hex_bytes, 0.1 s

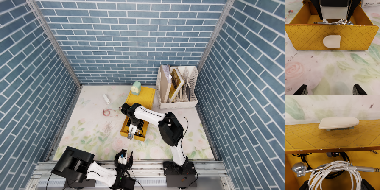R -34 821 371, 2 100 2, -96 1 29, 64. L -86 840 202, 22 37 90, 97 0 -23, 58. Camera 891, 1 77 64, 100 -2 0

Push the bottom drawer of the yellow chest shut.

80080581F800800800C1580080080080080080059F
